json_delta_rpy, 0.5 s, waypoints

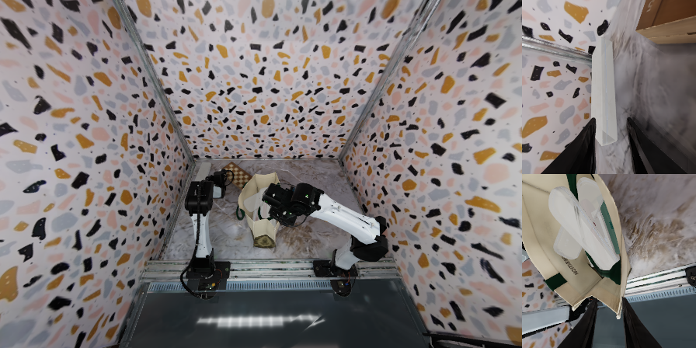R 154 -15 264, 25 17 -95, -41 -87 -26, 33. L 531 402 27, 68 63 -39, -5 -49 -87, 38. Camera -131 66 885, 64 -2 -77, -1 -100 1

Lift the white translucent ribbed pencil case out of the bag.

{"right": {"position": {"x": 78.5, "y": -18.9, "z": 20.7}, "rotation": {"roll": 29.7, "pitch": 7.2, "yaw": -10.3}, "grip": 0.53}, "left": {"position": {"x": -23.5, "y": -42.8, "z": 130.3}, "rotation": {"roll": -8.5, "pitch": 0.1, "yaw": -3.4}, "grip": 0.41}}
